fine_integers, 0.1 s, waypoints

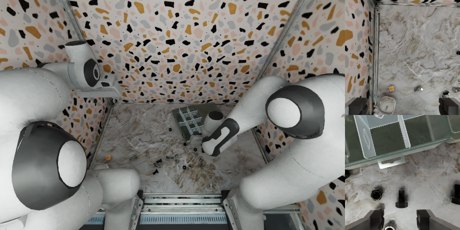R 312 -149 87, 0 0 -100, 8 -100 0, 36. L 390 407 383, -1 0 -100, 3 -100 0, 78. Camera -131 68 894, 65 -1 -76, 0 -100 1
31239,-14899,8747,31372,1321,16,3626,39034,40691,38336,31372,498,-81,7800

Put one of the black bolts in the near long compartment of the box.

31849,-14662,2814,31424,1054,-61,3660,39044,40694,38348,31428,462,-60,7800
